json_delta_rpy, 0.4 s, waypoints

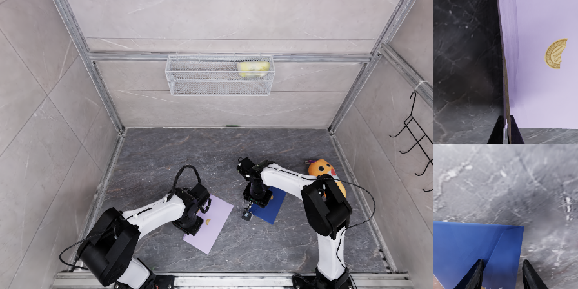R 306 -110 15, 1 -9 -100, 50 86 -7, 43. L 191 167 30, 2 3 -100, -51 -86 -4, 3. Camera -112 65 905, 64 0 -77, 0 -100 1

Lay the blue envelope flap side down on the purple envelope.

{"right": {"position": {"x": -2.8, "y": -3.4, "z": -4.7}, "rotation": {"roll": -0.8, "pitch": 0.7, "yaw": 0.0}, "grip": 0.32}, "left": {"rotation": {"roll": 0.0, "pitch": -0.1, "yaw": 0.1}, "grip": 0.00}}
